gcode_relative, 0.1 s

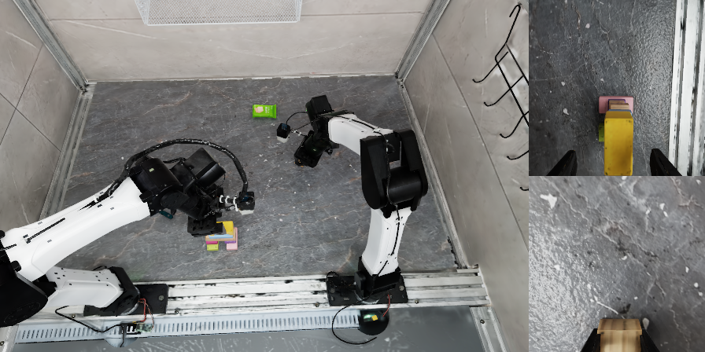R 394 -173 17, 15 28 -95, 86 -50 -1, 28. L 151 56 158, 1 -35 -94, -100 -1 -1, 54. Camera -108 -29 862, 47 -3 -88, -4 -100 1

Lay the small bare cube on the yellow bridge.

T1 G91 G1 X-6.3 Y5.6 Z23.3 A0.0 B0.3 C1.0 S19.7
T2 G91 G1 X9.3 Y20.7 Z-5.6 A0.3 B0.3 C7.6 S55.2
